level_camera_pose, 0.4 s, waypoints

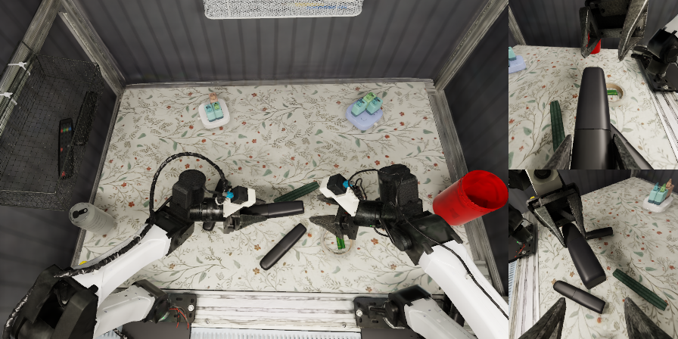R 108 678 214, -84 48 26, 37 17 91, 55. L -29 705 221, 95 29 6, 6 1 -100, 35. Camera 868, -6 90 43, 100 6 0
R527670304416548526537517591055 L493676305595529506506501400035

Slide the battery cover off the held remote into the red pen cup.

R521668302405532504505503600056 L492675302596528501501500400000
